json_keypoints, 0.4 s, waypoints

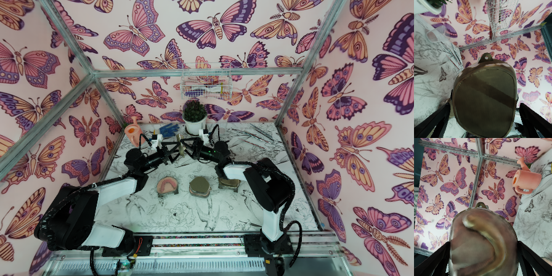R 373 63 238, 32 94 14, 23 7 -97, 89. L 355 87 236, 50 -87 6, -24 -7 97, 95. Camera -49 -48 798, 64 0 -77, -1 -100 -1
{"right": {"points": [334.0, -49.4, 220.7, 360.3, 59.3, 290.4, 385.3, 66.5, 184.7]}, "left": {"points": [295.8, 191.3, 229.7, 341.6, 83.1, 292.3, 369.3, 91.7, 180.7]}}

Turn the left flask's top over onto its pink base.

{"right": {"points": [333.2, -49.4, 221.9, 363.1, 60.1, 279.2, 382.7, 65.2, 197.7]}, "left": {"points": [296.8, 191.7, 227.8, 345.7, 84.6, 274.4, 365.7, 90.1, 196.8]}}
